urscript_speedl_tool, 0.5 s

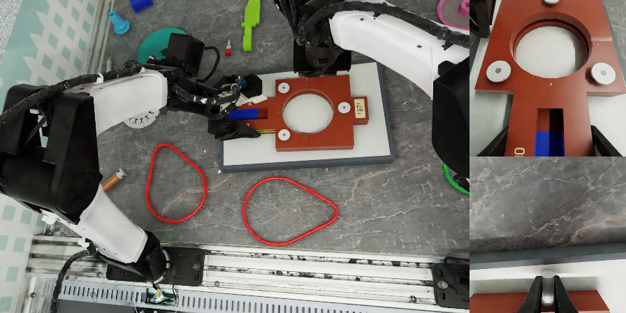R 48 659 406, 1 97 24, 100 1 -8, 12. L -93 665 315, 73 69 -2, -3 1 -100, 72. Camera 712, -19 93 32, 98 20 0

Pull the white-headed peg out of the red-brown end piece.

speedl(in_tool([0.040, -0.005, -0.006, 0.04, 0.14, 0.04]), a=5) # right
rq_move(255) # right
speedl(in_tool([0.001, 0.006, 0.005, -0.09, 0.00, -0.01]), a=5) # left
rq_move(170) # left
